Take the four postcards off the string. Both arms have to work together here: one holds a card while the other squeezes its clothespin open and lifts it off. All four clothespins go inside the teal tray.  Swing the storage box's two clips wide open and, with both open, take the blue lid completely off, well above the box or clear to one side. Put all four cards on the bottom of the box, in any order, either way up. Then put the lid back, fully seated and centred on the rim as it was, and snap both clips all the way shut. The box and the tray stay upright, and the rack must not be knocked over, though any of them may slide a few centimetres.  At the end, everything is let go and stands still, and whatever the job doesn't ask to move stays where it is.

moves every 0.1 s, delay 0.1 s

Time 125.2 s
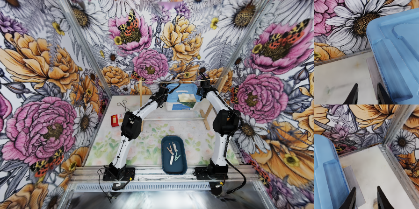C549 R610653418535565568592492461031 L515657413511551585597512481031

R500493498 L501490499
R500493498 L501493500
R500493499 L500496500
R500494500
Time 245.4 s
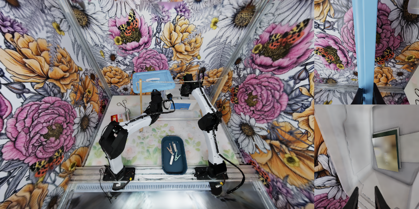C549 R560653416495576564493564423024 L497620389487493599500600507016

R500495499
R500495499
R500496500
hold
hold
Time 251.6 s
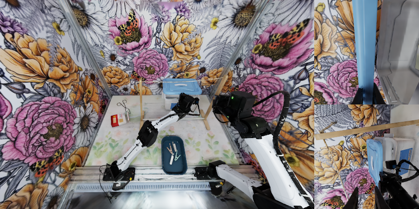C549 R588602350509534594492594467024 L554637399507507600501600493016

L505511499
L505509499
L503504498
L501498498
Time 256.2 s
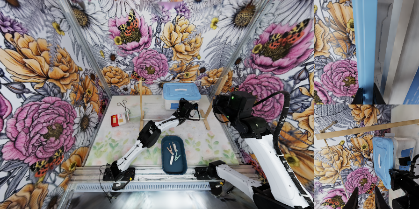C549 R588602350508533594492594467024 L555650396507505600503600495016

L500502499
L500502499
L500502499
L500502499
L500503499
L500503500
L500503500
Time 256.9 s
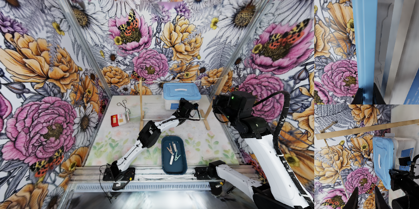C549 R588602350508533594492594467024 L556649395507506600502600494016

L500503500
L500503500
L500503500
L500503500
L500503500
L500503500
L500503500
L500503500
L500503500
L501503503500502501490
L502502505500503502490
L502502505500505502490
L502502506500506503490
L502503506500506502490
L503504505499506501490
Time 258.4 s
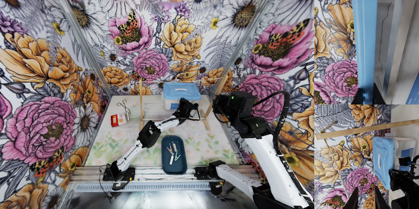C549 R588602350508533594492594467024 L556649395507505600500600495016

L503506503499504500490
L503507502498502500490
L502507501499501499490
L502508499499500499490
L501508501
L500508502
L500508502
L500508502
L501508502
L500508502
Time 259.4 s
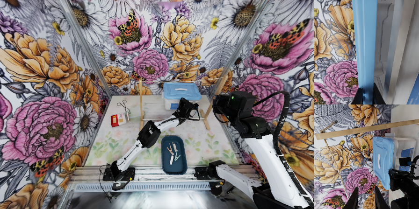C549 R588602350508533594492594467024 L556648395508505600499600495016

L500507502
L500507502
L500506502
L500506502
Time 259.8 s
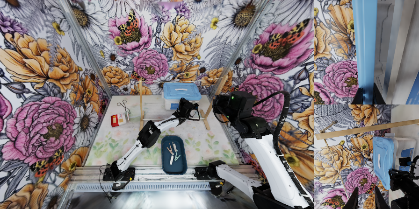C549 R588602350508533594492594467024 L556648395508506600500600494016

L500506501
L501505501
L501506501
L501505501
L501504501
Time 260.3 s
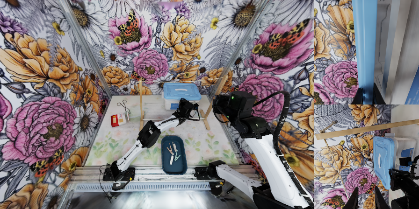C549 R588602350508533594492594467024 L556649395508506599499600494016

hold
hold
L500499499500500499514
L500497497500500498505
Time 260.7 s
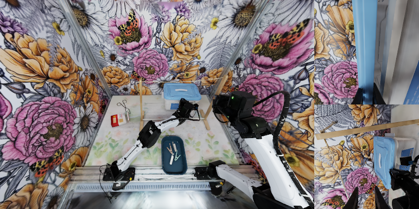C549 R588602350508533594492594467024 L556650395508506599500600494016

L500497495
L499494494501500497500
L499492492502500496500
L499492490502500496500
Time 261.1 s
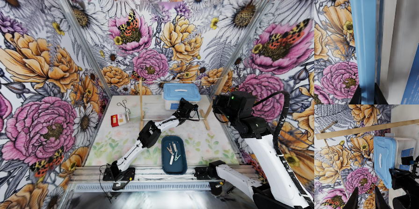C549 R588602350508533594492594467024 L556651395508507599498600493020

L499493489501500497500
L499493488
L500493489
L500493490
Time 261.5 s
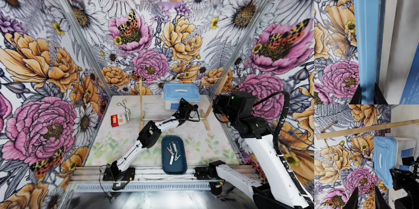C549 R588602350508533594492594467024 L556652395508506599500600494019

L500492491
L500492491
L500492491
L499492491
L500493493
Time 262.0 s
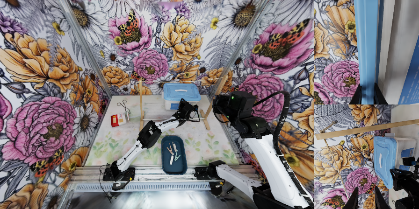C549 R588602350508533594492594467024 L556652394508506599499600494019

L499492496
L499491499
L497484502503499495500
L497480504504499494500
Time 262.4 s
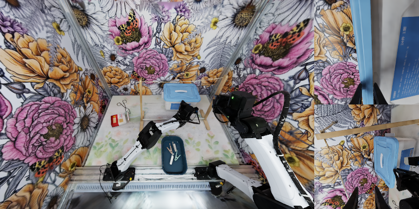C549 R588602350508533594492594467024 L557655391509510599495599490019

L497480504504499494500
L498481502503499494500
L499483501503499495500
L500484501503500496500
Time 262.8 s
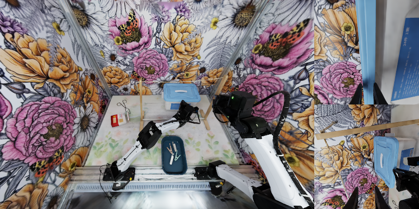C549 R588602350508533594492594467024 L557653391509509599497600491019

L500489501502500497500
L500497501
L500503501
L500506501
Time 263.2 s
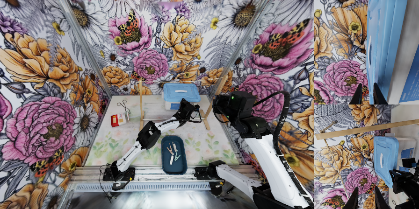C549 R588602350508533594492594467024 L557648391509505599502600494019

L500507501
L500506501
L500506501
L500506501
L500506501
L500506501
R507503504500499500540 L500503499
R513507509501499500540 L500500498500500500500
R523512515502497499540 L500499495
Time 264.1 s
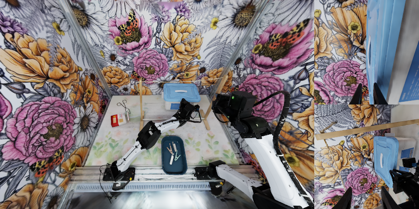C549 R589602351509533594491594467054 L557649391509506599502600494019

R527514519504493498525 L500498493
R517507515505492498515 L500498492
R515503515507489498500 L498498490
R515501517508487497500 L497496489
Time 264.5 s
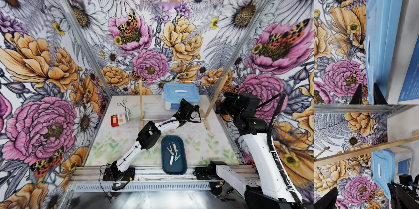C549 R601609355510534593490594467088 L556649391509506599501600494019

R522504518507488497500 L497494488
R523507521507487496500 L495496488501500493500
R521509524508485496500 L491501488500500489500
R518510523508485496500 L489504489500500488500
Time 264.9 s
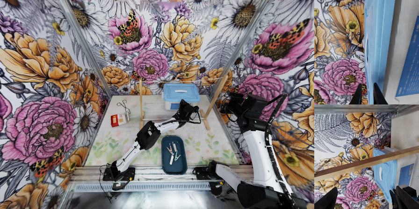C549 R611612359505530595491595470088 L555650389508507599502600492019

R519509526508484495500 L484509490499500483500
R518507529509482495500 L480512491498500478500
R511503523508485495500 L484508492499501481500
R508504525508485495500 L482507495499501478500
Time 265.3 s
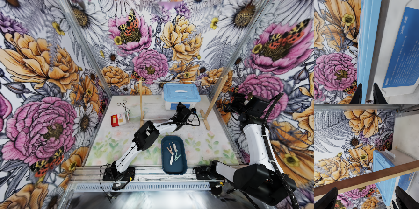C549 R620618366496527596494596473088 L550656385508510599513599489019

R505502528510484494500 L478508497499501475500
R504505537510482494500 L471513498498500472500
R505506541509482494500 L470514499497500470500
R499500542511481494500 L471512502497501469500
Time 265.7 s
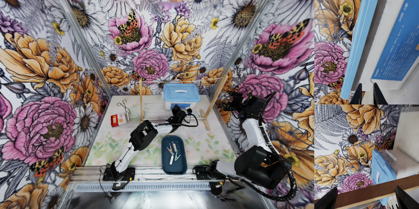C549 R623624375483524596498597475088 L542663384509513599532593485019

R495493541513481493500 L472510503497502469500
R492495540513480494500 L473507507497503469500
R490500540513480495500 L473506509497503469500
R487506538512479497500 L474505512497503469500
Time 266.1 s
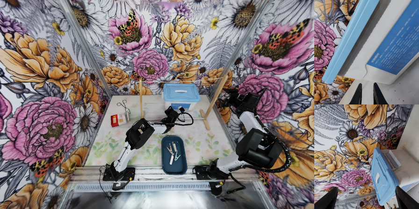C549 R625628388469518593502598481088 L531669386511516598556581481019

R483511535511478498500 L474505512497504470500
R482513531510478499500 L476504512497504470500
R481514528510478499500 L476503512497505471500
R480516525509478500500 L479501513497505471500
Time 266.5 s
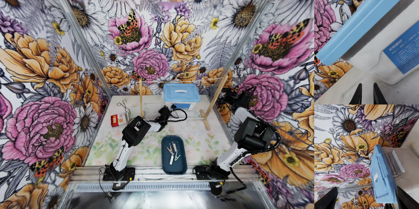C549 R622635399452512587504599488088 L521673392514517597575562478019

R479519523508479501500 L480500513497505471500
R479522521507479502500 L483498513497505471500
R479524519506480502500 L486499512497505472500
R479524518506480502500 L489500513497506472500
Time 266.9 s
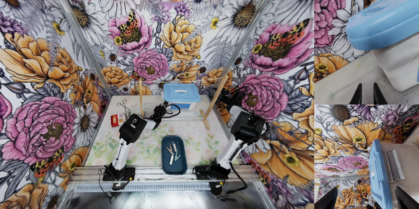C549 R618643407437507578503600494088 L513674398519516597589538476019

R479525517506480501500 L491502515498506473500
R479525516505481501500 L495506518498506473500
R479527514505481501500 L497510521499506473500
R479527513504482501500 L501518522500506474500
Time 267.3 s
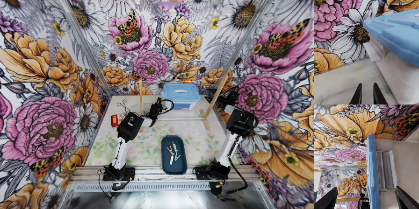C549 R613651413425502566501600498088 L509671405525511596596512474019

R480526511503484501500 L502522519501506476500
R484519507502488501500 L504520512502505482500
R484514505501490501500 L506516510502504487500
R485511505501492500500 L508511510503504490500
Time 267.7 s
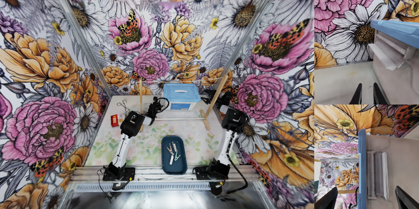C549 R609658417417499556500600501088 L508675411529505596595491472019

R485510506501493500500 L508509511503503492500
R486512505500495500500 L506513508502502494500
R487513505499496501500 L505516506500502497500
R489512505499497501500 L505517505
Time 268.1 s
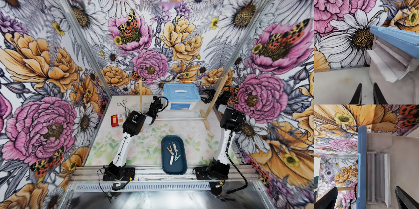C549 R605658418414499552500600502088 L511674415530499595594483470019

R490511505 L506516505
R490510505 L507517505
R491509505 L507521504498501503500
R493509505 L505525502497501503500
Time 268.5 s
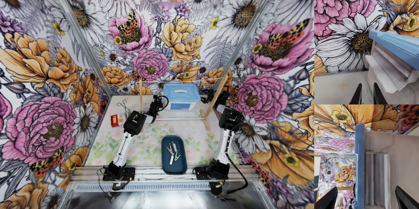C549 R603659419414498551499600502088 L512671418531495595593481469019

R495510504 L504527499496501504500
R496511503 L503528498496501504500
R496511503 L503527498496501504500
R496511503 L503526498496501504500
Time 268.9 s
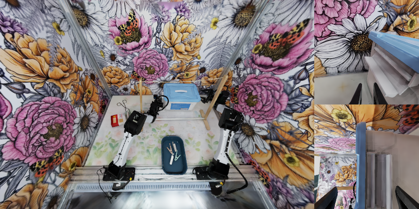C549 R602658419413498550499600503088 L512672418531495595593481469019

R497510503 L503523498496501503500
R498506502 L502514498498501502500
L502504498
R500497500
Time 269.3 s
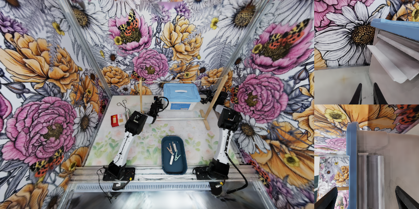C549 R601662420413498549499600501088 L512678418531499595593481470019

R500497500
R500498500
hold
hold
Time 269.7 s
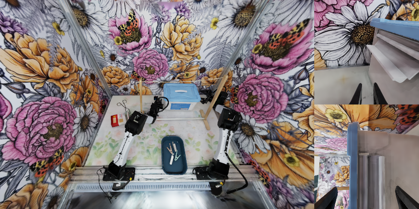C549 R601662420413498549499600501088 L512678418531499595593482469019

hold
hold
hold
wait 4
R495498500 L505499502500496500540
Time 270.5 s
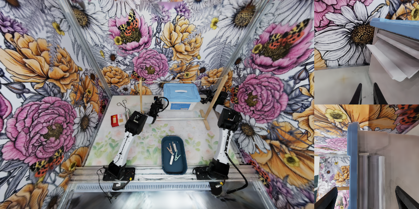C549 R601662420413498549499600501088 L512678418531499595593482469019

R491498501 L511500503500492500540
R486497501 L510499503500493500522
R484496500 L507500503499495500500
R489492499 L500497504498496501500
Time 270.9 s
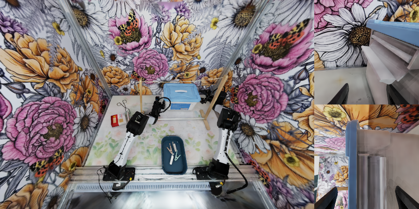C549 R599662420413498549499600501088 L516677417528498596594482472059

R495488498 L500491504498497501500
R502482498 L499485504
R506479497 L498477504
R509478497 L496471504
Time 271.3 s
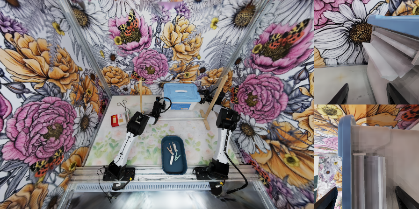C549 R596663421413499548498600500088 L516679417527501596595483473060

R512477497 L494465504502498499500
R513476497 L490462505503498498500
R515475497503501499500 L487465505503498498500
R516475496 L484469506
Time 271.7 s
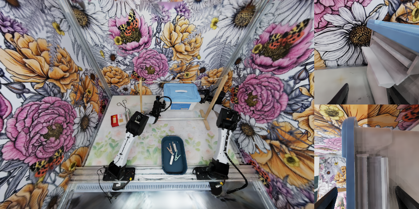C549 R597661421413499549498600500088 L516676418527500596595482473060

R515476495 L481473507
R513474495 L482471507
R511473495 L484467506
R508470495 L487463504
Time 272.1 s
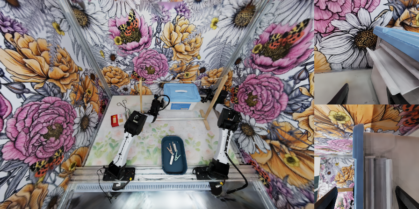C549 R601659421414498550498600501088 L511673419525500597595482475060

R507465494 L490462503
R504459494503499498500 L493461502
R502455493504499498500 L495461501
R498452493505499498500 L498464501
